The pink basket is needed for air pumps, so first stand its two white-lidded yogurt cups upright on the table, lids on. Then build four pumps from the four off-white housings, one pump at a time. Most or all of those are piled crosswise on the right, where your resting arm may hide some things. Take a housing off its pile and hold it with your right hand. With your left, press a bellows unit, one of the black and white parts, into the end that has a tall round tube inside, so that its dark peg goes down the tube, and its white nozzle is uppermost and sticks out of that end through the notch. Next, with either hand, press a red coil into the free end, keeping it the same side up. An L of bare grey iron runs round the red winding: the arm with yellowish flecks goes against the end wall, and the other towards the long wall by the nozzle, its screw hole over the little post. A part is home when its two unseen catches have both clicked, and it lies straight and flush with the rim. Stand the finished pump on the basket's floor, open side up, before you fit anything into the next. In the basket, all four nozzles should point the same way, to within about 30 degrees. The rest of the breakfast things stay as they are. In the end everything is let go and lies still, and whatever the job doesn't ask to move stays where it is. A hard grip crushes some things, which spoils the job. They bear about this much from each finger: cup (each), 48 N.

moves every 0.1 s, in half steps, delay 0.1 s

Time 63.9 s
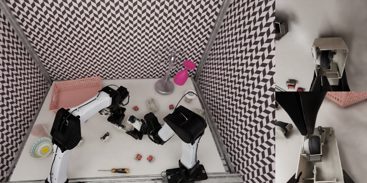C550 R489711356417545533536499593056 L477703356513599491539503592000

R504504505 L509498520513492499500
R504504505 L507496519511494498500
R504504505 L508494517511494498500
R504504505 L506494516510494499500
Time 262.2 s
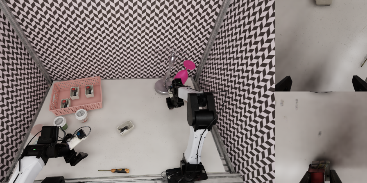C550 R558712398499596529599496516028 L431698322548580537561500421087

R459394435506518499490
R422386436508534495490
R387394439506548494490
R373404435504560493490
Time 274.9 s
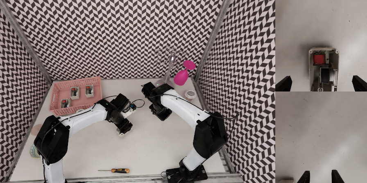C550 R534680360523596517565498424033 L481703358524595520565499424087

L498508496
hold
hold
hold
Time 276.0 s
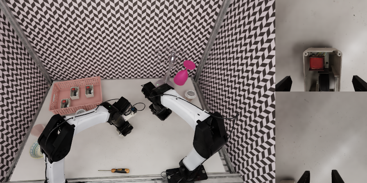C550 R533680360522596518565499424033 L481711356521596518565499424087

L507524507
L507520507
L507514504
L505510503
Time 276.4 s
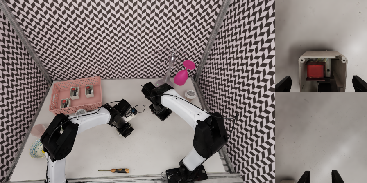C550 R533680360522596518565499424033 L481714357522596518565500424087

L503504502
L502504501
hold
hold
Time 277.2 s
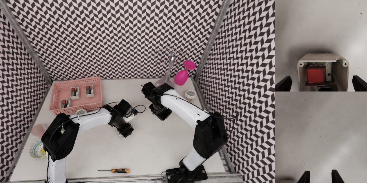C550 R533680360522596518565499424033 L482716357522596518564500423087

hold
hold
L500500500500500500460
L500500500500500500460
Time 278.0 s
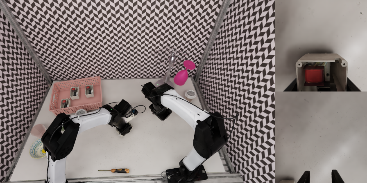C550 R533680360522596518565499424033 L482716357522596518564500423056

L500482500
L500464500
L485422509500494500490
L470380521500486500490
L444344547503474499490
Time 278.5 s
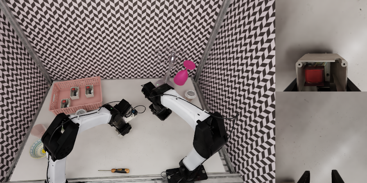C550 R533680360522596518565499424033 L481714356520597516564500423056

L416324565504462498490
L385328571504452498490
L371344567500448500490
L359382564496444502490
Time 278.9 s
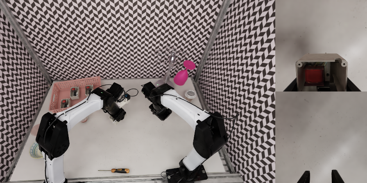C550 R533680360522596518565499424033 L473695367519596520573500432056

L355412566496440502490
L348456573496436502490
L346490577493434503490
L347498582494434501490
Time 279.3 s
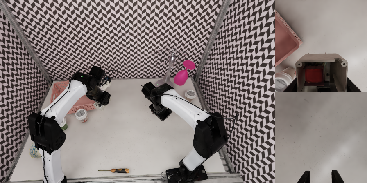C550 R533680360522596518565499424033 L451679381513595527590500456056

L352488590501432498490
L352478593507432497490
L353476591509432497490
L364490579515438495490
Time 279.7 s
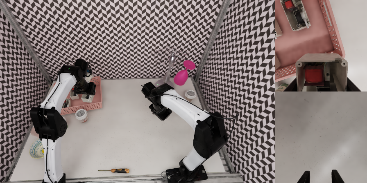C550 R533680360522596518565499424033 L425681399503596529600500492056

L376506567519442496490
L419524533507460497490
L457526527503474499490
L484526521501486498490
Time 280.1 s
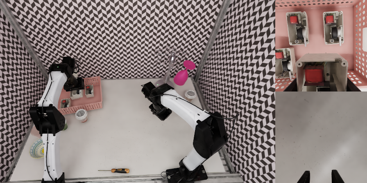C550 R533680360522596518565499424033 L407685407496594532599498517056

L493520515503490499490
L493500510507492500490
L493488510510494499490
L493472510512494500490
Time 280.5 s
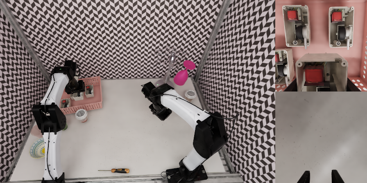C550 R533680360522596518565499424033 L406692408495596529598499520056

L494458513514494500490
L495454511514494500490
L495454508513494501490
L496456507512494500490
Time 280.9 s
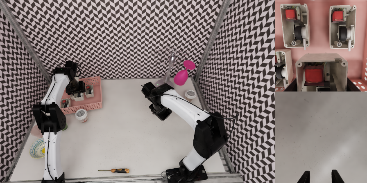C550 R533680360522596518565499424033 L406694408495596528598499520056

L495458504512496500490
L495464504509498501490
L498476503506500502490
L499494502
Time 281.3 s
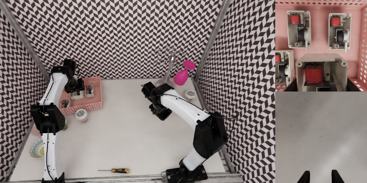C550 R533680360522596518565499424033 L406689409495594533598498522056

L498508499
L498512499
L501512498
L501510498
L501510498
L498510499
L501510498
L501510498
L500510500
L498524492496500500490
L495538485493500500490
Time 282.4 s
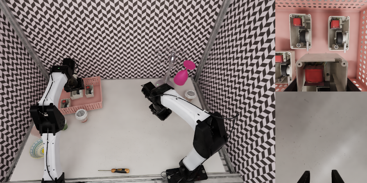C550 R533680360522596518565499424033 L405688409494594534597498522056

L495562475491502499490
L493558470496504500490
L495536485
L495516504513502499490
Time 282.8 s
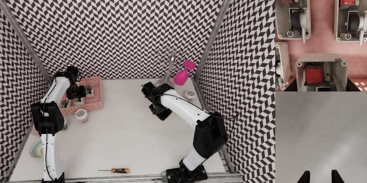C550 R533680360522596518565499424033 L406701403495597523598500522056

L495510516514502500490
L494520513513502499490
L495524508510502499490
L495524508510500499490
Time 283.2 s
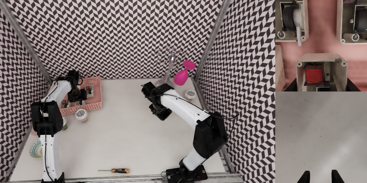C550 R533680360522596518565499424033 L406709403495597524598500521056

L495512511510500499490
L495508511510500499490
L495508508508500498490
L495512504506500499490
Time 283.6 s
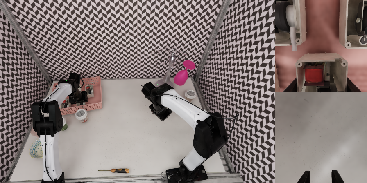C550 R533680360522596518565499424033 L406713404495596527598500521056

L494506501
L494502501
L494500498503500499515
L495500497503500499515
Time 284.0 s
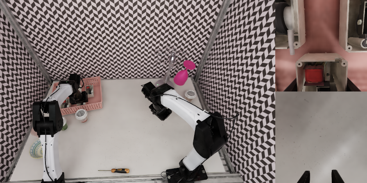C550 R533680360522596518565499424033 L406714404495596528598499521056

L495502497501500498513
L494500494
L494498494
L499496494
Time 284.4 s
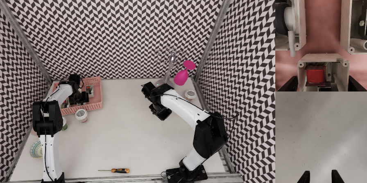C550 R533680360522596518565499424033 L405715405495596528598499521069

L502476497
L504456500
L503428499
L503406499504502500500
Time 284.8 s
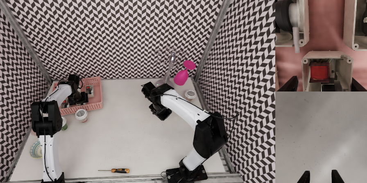C550 R533680360522596518565499424033 L404715403494596528598500521069

L500376486512504500500
L498356470515508503500
L489372436534514506500
L483404408548520510500
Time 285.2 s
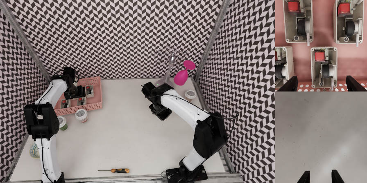C550 R533680360522596518565499424033 L404695403494593537598499519069

L482456410547520511500
L485466464553518510500
L493474522543514507500
L501488536527510503500
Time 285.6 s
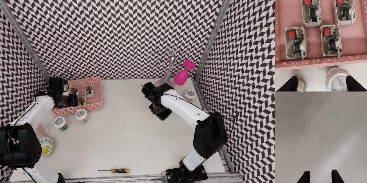C550 R533680360522596518565499424033 L401687384493585553599500512069

L502490537516506501500
L503496528509504501500
L503502518
L502506516
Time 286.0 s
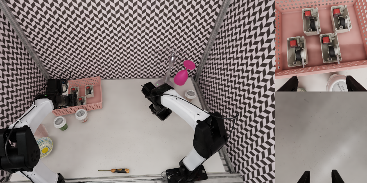C550 R533680360522596518565499424033 L401685387494580560600501509069

L503506514
L503508509
L501506506
L501500506
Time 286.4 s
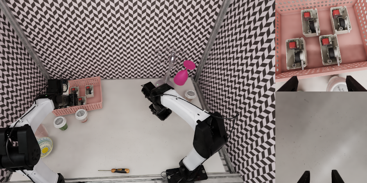C550 R533680360522596518565499424033 L401686388494579561600501509069

L502494504
L501494503
L501496503
hold
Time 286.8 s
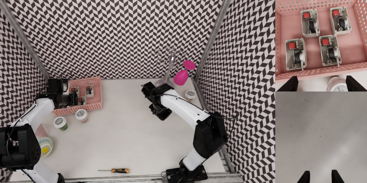C550 R533680360522596518565499424033 L401686389494579561600501508069

hold
hold
hold
hold
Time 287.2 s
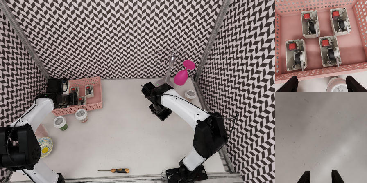C550 R533680360523596518565499424033 L401685389494579561600501508069

hold
hold
hold
hold
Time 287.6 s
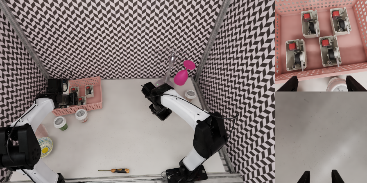C550 R533680360523596518565499424033 L401685389494579561600501508069

hold
hold
hold
hold
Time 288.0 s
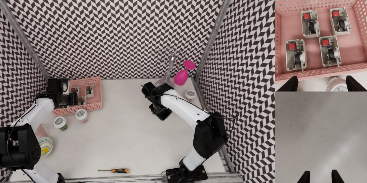C550 R533680360523596518565499424033 L401685389494579561600501508069

hold
hold
hold
hold
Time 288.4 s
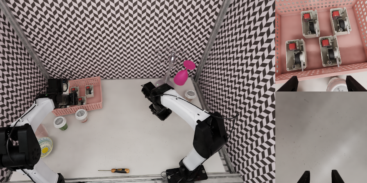C550 R533680360523596518565499424033 L401685389494579561600501508069

done
